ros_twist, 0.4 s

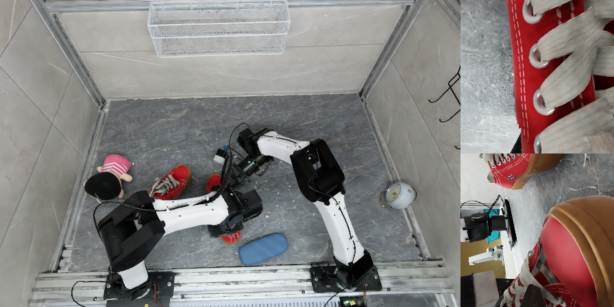R 282 51 58, -53 75 -39, 30 -27 -92, 1. L 158 60 31, 11 12 -99, 23 -97 -10, 21. Camera -102 36 900, 53 -1 -85, -3 -100 -1

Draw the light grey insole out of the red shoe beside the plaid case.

right_twist: {linear: {x: 0.000, y: 0.000, z: 0.000}, angular: {x: 0.00, y: 0.00, z: 0.00}}
right_gripper: {position: 0.002}
left_twist: {linear: {x: 0.000, y: 0.000, z: 0.000}, angular: {x: 0.01, y: 0.01, z: 0.02}}
left_gripper: {position: 0.003}
